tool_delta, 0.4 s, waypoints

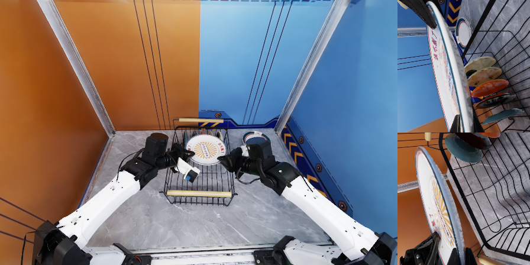R 99 561 403, -66 51 55, 33 85 -41, 5. L -22 561 426, 71 45 54, -36 89 -28, 11. Camera 852, 1 71 70, 100 -1 0

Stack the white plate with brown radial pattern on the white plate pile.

R507502496500504501495 L500502473500500497519
